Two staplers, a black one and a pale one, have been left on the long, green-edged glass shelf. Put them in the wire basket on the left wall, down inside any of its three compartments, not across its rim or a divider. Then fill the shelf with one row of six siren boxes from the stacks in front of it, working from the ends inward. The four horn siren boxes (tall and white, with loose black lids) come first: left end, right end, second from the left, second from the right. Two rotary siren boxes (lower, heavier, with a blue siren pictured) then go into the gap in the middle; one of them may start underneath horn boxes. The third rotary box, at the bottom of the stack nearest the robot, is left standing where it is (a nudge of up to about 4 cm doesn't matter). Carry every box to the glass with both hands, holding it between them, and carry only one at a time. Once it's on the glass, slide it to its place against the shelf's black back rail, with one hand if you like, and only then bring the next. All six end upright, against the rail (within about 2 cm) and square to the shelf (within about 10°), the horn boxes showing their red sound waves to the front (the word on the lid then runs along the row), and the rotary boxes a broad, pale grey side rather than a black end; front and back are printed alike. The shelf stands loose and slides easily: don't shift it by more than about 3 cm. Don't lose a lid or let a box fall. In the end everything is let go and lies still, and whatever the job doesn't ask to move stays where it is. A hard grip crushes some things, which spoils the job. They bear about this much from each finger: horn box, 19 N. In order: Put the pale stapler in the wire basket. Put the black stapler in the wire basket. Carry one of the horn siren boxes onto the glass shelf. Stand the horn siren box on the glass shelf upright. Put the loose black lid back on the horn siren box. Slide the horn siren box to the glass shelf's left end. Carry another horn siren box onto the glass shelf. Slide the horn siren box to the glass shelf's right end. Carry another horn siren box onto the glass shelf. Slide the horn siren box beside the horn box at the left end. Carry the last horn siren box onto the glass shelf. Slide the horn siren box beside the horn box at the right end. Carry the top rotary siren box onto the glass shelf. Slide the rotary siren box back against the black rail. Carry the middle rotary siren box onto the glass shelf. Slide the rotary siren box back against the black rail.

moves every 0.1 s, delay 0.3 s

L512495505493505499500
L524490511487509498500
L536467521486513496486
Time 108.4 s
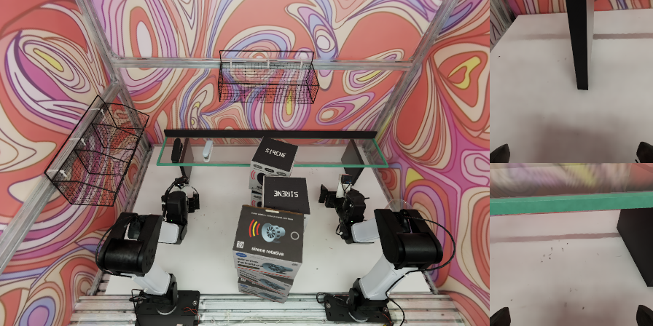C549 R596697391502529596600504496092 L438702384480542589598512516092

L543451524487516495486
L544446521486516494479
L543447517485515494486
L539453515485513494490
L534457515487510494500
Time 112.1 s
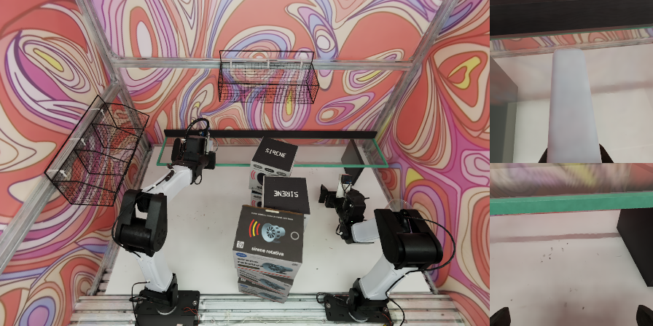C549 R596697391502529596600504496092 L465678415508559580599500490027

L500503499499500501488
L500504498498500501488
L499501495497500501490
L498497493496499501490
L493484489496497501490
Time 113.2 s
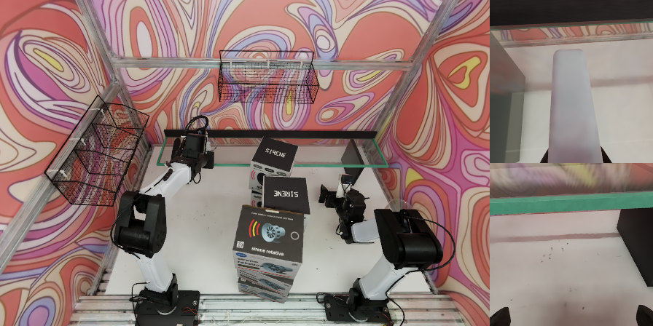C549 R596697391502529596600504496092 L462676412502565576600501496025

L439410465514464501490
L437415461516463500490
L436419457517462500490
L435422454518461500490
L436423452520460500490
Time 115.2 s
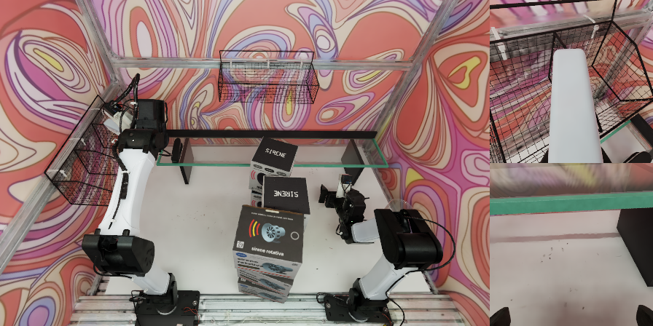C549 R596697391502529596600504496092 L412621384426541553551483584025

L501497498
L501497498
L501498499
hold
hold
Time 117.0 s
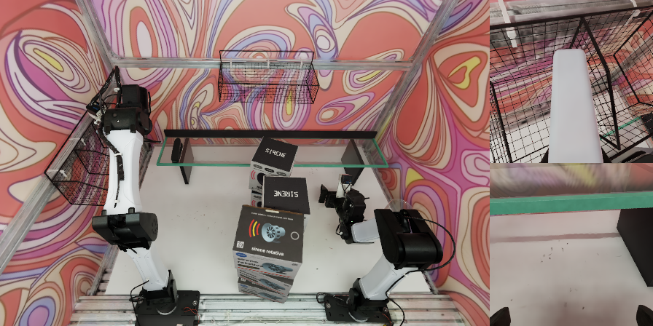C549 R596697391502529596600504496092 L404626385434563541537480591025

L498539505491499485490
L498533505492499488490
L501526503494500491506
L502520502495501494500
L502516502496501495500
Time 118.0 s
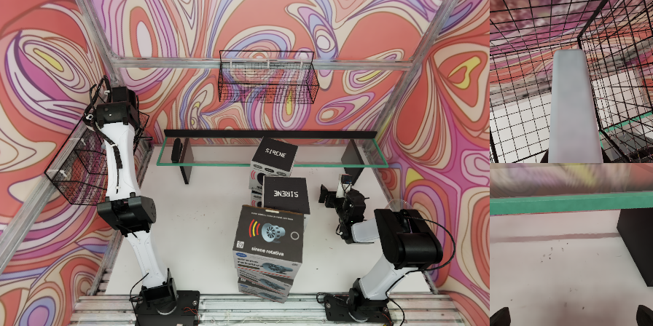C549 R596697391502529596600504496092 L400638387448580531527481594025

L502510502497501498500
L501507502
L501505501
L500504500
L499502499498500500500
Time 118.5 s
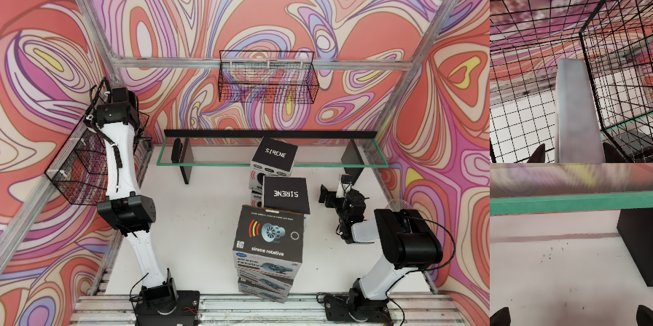C549 R596697391502529596600504496092 L400640387450581530527482594040

L499496498499500503500
L499490499501500505500
L501477498504501510500
L503467498507502514500
L507457496510504519500
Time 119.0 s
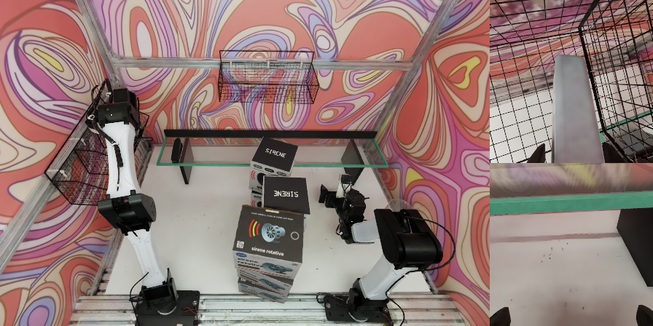C549 R596697391502529596600504496092 L400642388451582529527483595040

L511450493512505522500
L514448491513507523500
L514450493513509523500
L522458502510518519500
L530462512508526516500
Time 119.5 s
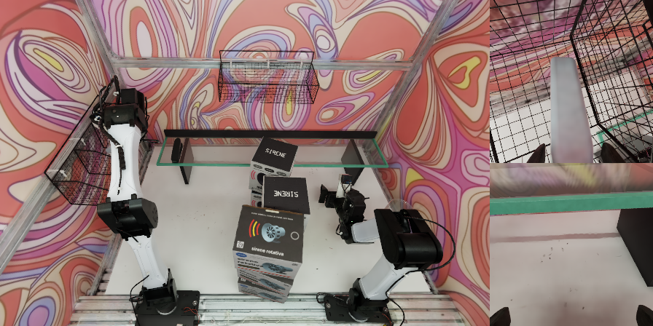C549 R596697391502529596600504496092 L403637387442574534534485593040

L546470524507537513505
L561479531505546511505
L560503537501549508511
L553521541499548507509
L540540542498546507513
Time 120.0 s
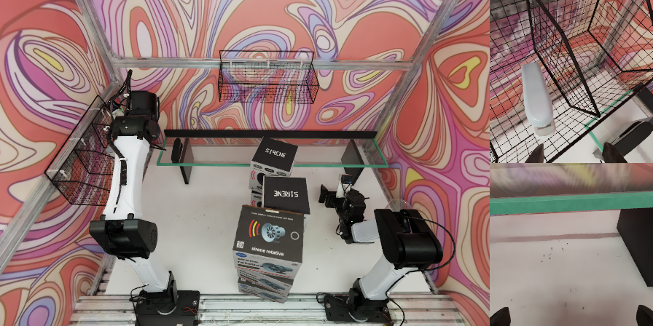C549 R596697391502529596600504496092 L415629389443562554562488578043

L533547543499544507509
L524544538503540506505
L519537536507536504500
L515530531508529503500
L511524526508523502500
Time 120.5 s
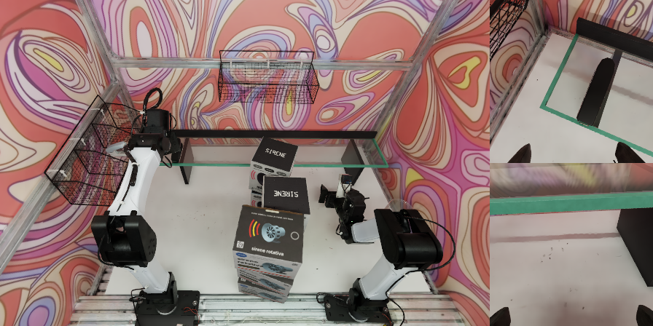C549 R596697391502529596600504496092 L430652400475570567594499535061

L509505520509516502500
L507491515510510501500
L506483512510506501500
L504484509508504501500
L503486507507503501500
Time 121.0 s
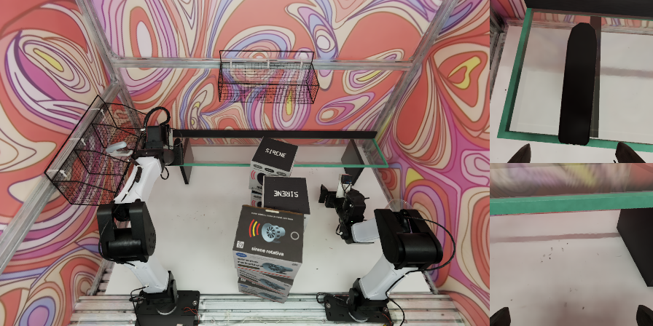C549 R596697391502529596600504496092 L432669406494571570600501509061

L503486506506503501500
L503488505505502501500
L502491502504501500500
L501492501
L501494500
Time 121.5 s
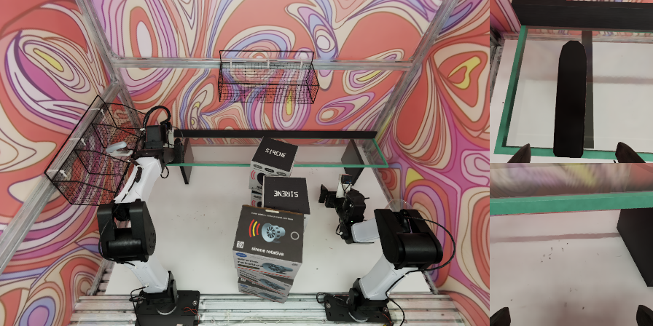C549 R596697391502529596600504496092 L433667409496568573600501505061

L501495499
L501496498
L501497498
hold
hold
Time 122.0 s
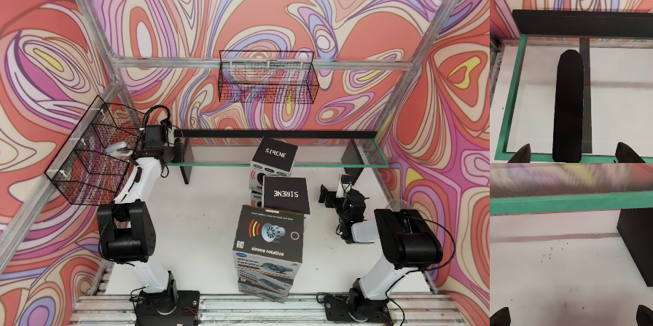C549 R596697391502529596600504496092 L433666409496566575600501504061

L500503500
L500502500
L500502500
L500502500
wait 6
L499509507500501500500
L499516514501503501500
L498524519501504501500
L497532521500504500500
L495534520500503500500
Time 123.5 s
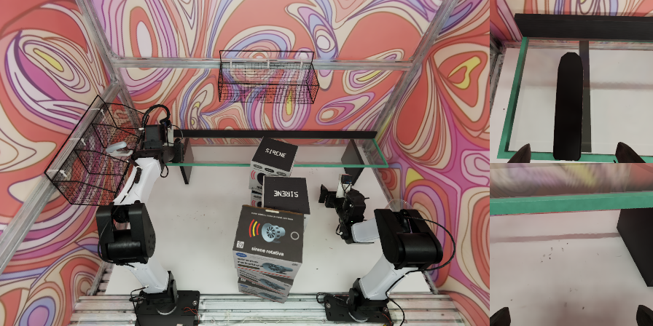C549 R596697391502529596600504496092 L433665409496565576600501504061

L494532519500503500500
L495520514501502501491
L497510510501502501491
L498502506502502501494
L498501505
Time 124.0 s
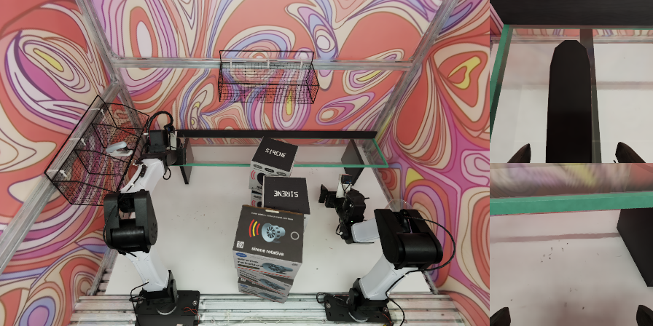C549 R596697391502529596600504496092 L433677415499567574600500501059

L498502504
L497503503
L498504502500501500479
L498504502499500500479
L500504501499500500489
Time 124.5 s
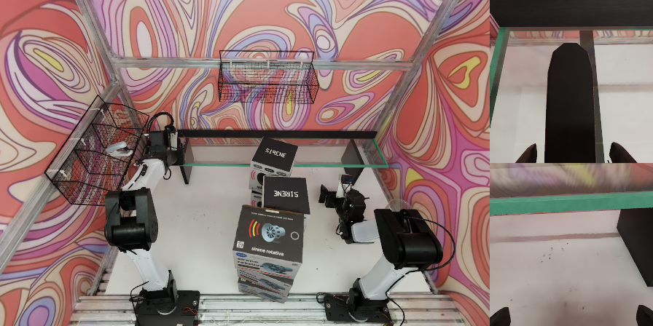C549 R596697391502529596600504496092 L433678416500566576600501500052

hold
hold
hold
L500499499500500500483
L500499499500500500483
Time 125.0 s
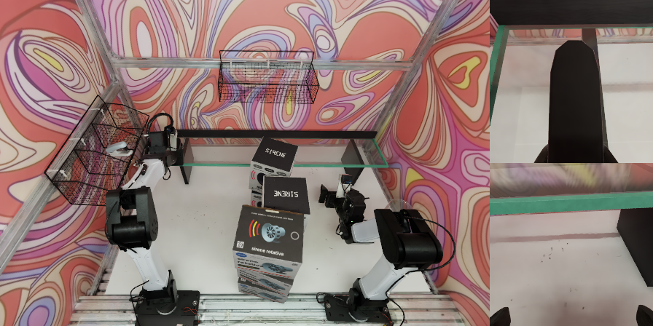C549 R596697391502529596600504496092 L432679417500566575600501499031

L500500497498500500488
L501501494497500499488
L497487491497498500488
L494473488497496501490
L494459477497492505490
L494446467498488508490
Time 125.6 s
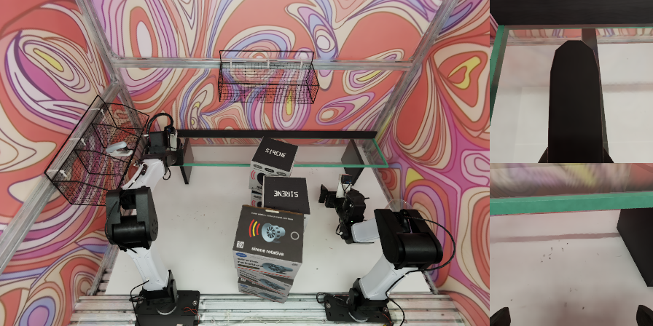C549 R596697391502529596600504496092 L432679417500566575600501499027

L492428456503483510490
L492415450507480511490
L490411446511478510490
L487414444513476510490
L484420442514474508490
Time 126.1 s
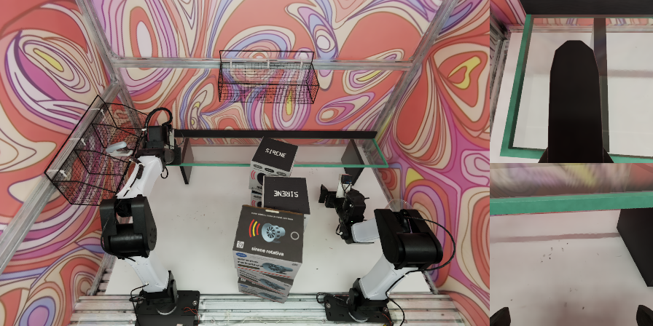C549 R596697391502529596600504496092 L431668407489571570599508508027

L482424439515472506490
L473428435518466503490
L465430431521461501490
L456439428523456499490
L452447428524452499490
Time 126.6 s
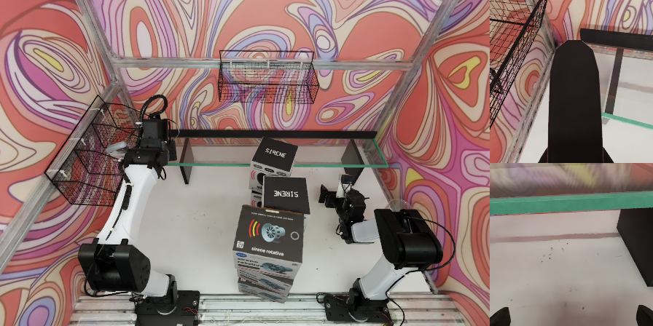C549 R596697391502529596600504496092 L429640388465558574593515533027

L452465433520453500490
L454479438516455500490
L461489449511463501490
L468492456508470502490
L477491468506479503490
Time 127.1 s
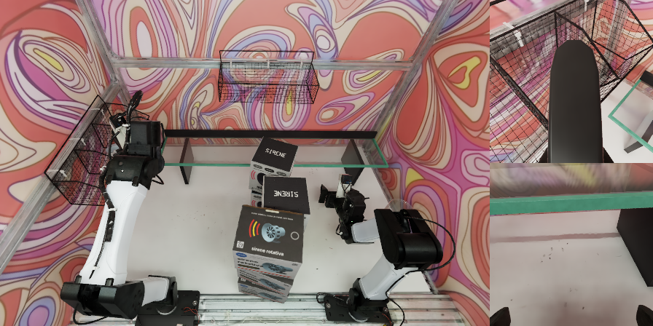C549 R596697391502529596600504496092 L416623366432543560567502574027

L486489477505486503490
L491488484504491503490
L492488486504493504490
L493488488503494504490
L493488488503494504490
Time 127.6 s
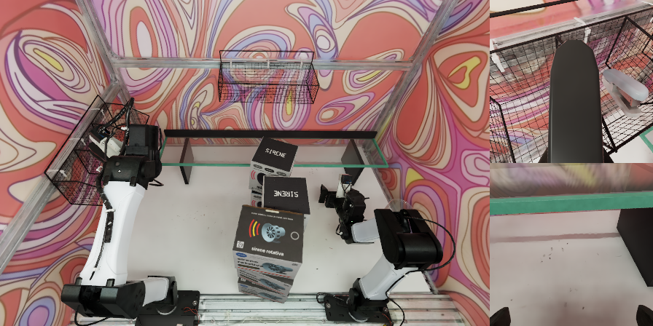C549 R596697391502529596600504496092 L409624357420542543546497589027

L494489489503495503490
L496491491502496502490
L497494494502498502490
L499497496
hold
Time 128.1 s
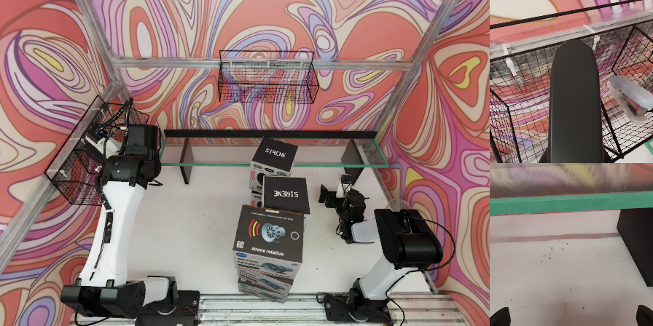C549 R596697391502529596600504496092 L407622355417539540542497591027

L501502502
L501504504
L501505504
L501505504
L501503504
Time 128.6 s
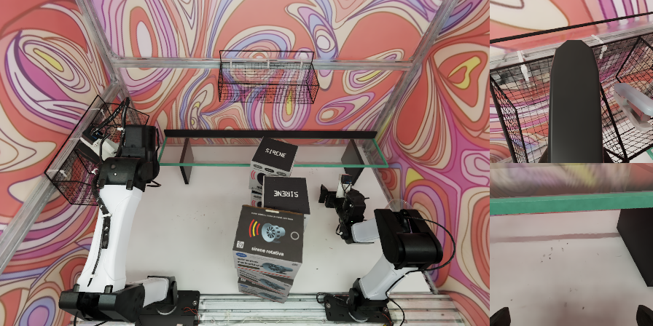C549 R596697391502529596600504496092 L407620353416536539540495591027

L501501503
L501501503
L501501502
L501501502
hold
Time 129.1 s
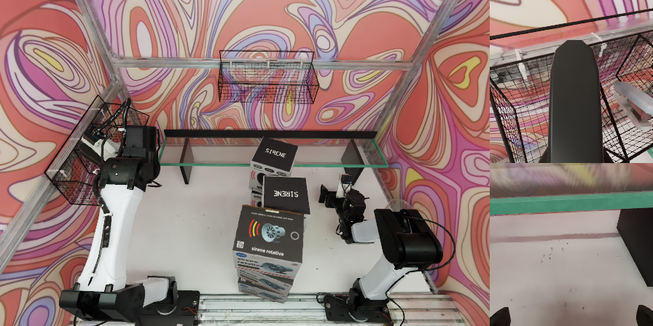C549 R596697391502529596600504496092 L407621353416537539541496591027

hold
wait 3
R483491497501493516500 L499511501495499489490
R466482494502485533500 L498523502490497479490
R452470490501479545495 L493528503489495473490
R446462487500475550495 L493533500489494471490
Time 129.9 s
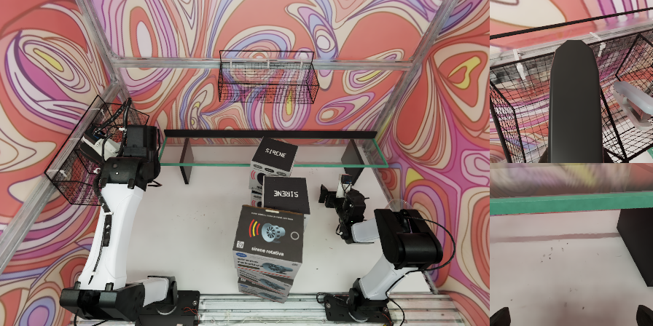C549 R595697391502529596600505497092 L407621354416537539541496591027

R445461482495473550491 L494533497490494472490
R444461480491470550493 L495531497492494473490
R444459477486468548490 L496531497493494475490
R444455476483466546493 L496530498494494476490
R446452473480465542492 L497529498495494479490
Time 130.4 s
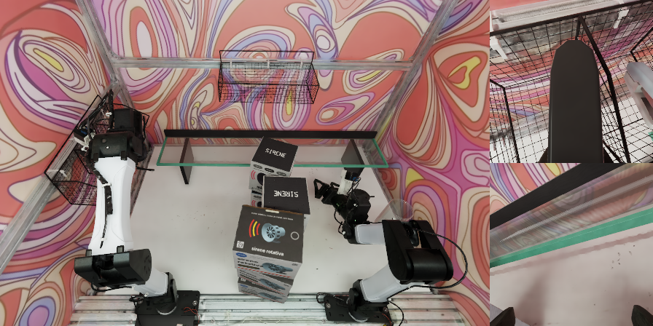C549 R580685388467518593583553519084 L402629358428564528533496594027

R448452471477464539495 L497527498496495482490
R452457471477465532500 L499524496496496485490
R455460471477466526500 L499520496497496488490
R463468475481472518500 L501514496498497492490
R470473479485478513500 L502509495498498495490
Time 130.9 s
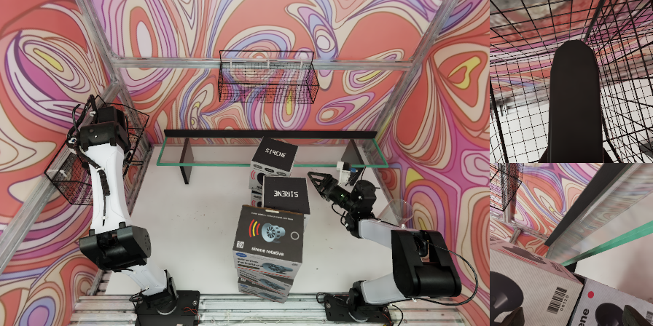C549 R562667381429505571534590528072 L398639359444581518524495597027

R481483485490485508500 L503506495498498496514
R489490490494491504500 L502505495498498497513
R495493494497495502500 L501505494498498497510
R496494496499497501500 L502505494498498497500
R496494496 L502505495498498497500
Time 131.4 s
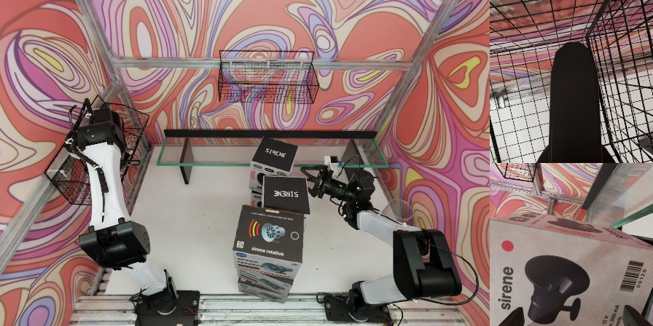C549 R551657375412499548508598516072 L397642360449584516523495597034

R497494497 L502504496498499498500
R497494497 L501503496
R498494498 L500502497
R499496498 L499499497499500502500
L499495498499500504500
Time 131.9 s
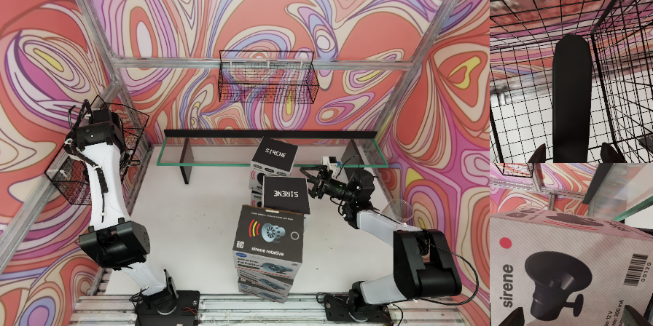C549 R550657374411500546506599513072 L397643359450585515521495598039

L501485498501501509500
L501475497502502514500
L504465497505503519500
L505457495508504523500
L508455494511505524500
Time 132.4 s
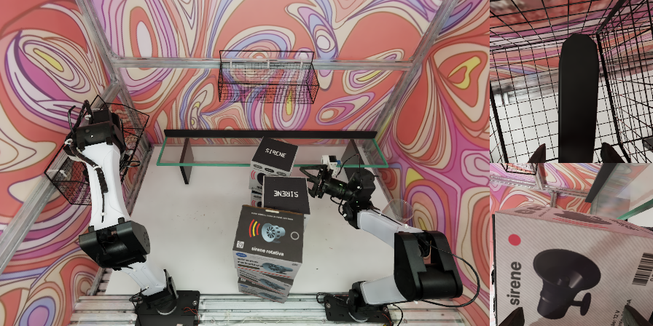C549 R550656373411499545506599514072 L397643358449585514521497598039

L511458494511506524500
L521469501513509516500
L529477508515512508500
L546484518519517492500
L561486525521522480500
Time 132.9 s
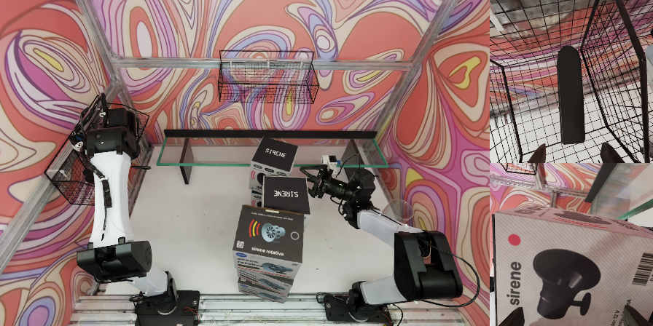C549 R550656373411499545506599514072 L403632356434571525530495595039

L574497532519524470507
L582504534515525463507
L585510535510524460510
L586514534506523459506
L590516535503522459509
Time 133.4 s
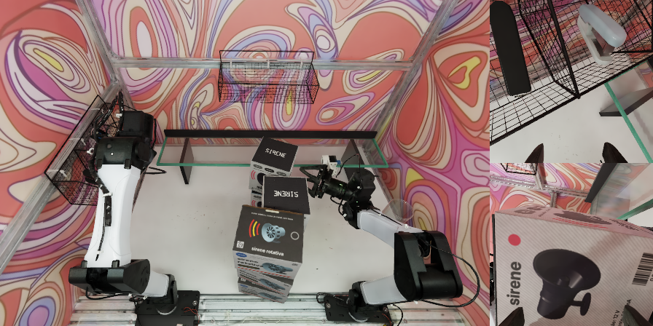C549 R550656373411499545506599514072 L423631362454574550548473584044

L592515534501522459506
L594514532498522459510
L593512531497521459507
L593512529495521459509
L592511527493521458506
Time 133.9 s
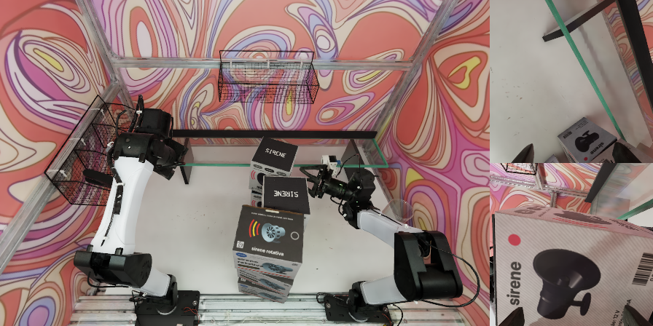C549 R550656373411499545506599514072 L452640373507583555548449571058

L591510526493521459500
L590508524493522461500
L583507520494521465500
L576506516494520468500
L560503511496517474500
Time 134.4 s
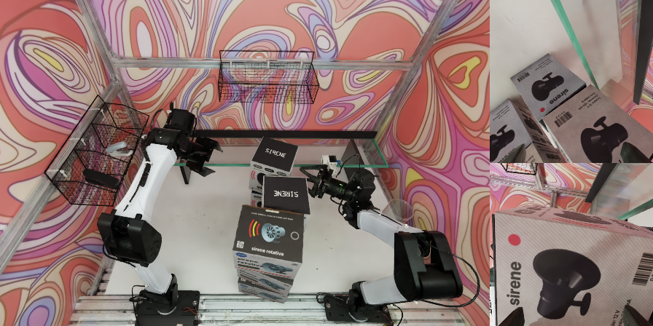C549 R550656373411499545506599514072 L483650383555575536536440571069

L548502507497514479500
L532496503500510485500
L521490501503507489500
L514489499504505493500
L511491499504504495500
